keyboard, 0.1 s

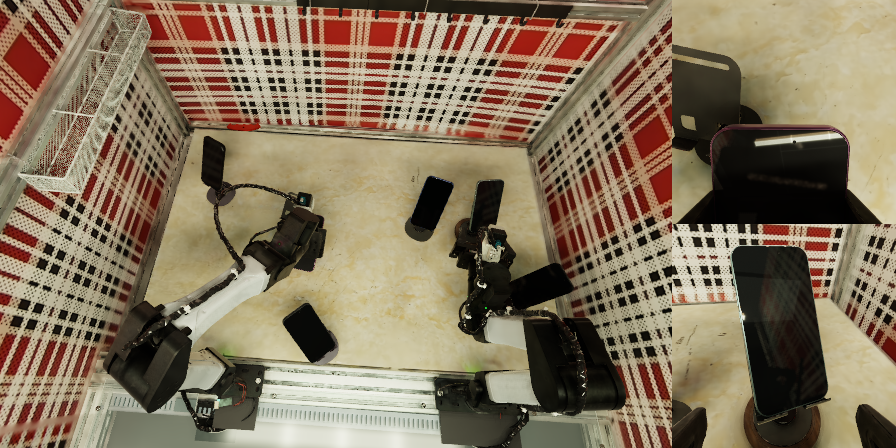R 382 805 342, 27 20 94, 96 -6 -26, 94. L -65 802 352, 19 76 62, 97 -4 -24, 71. Camera 915, 1 91 42, 100 -1 0

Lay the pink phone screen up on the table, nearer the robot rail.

L> d1 f4 s7 k1 x25
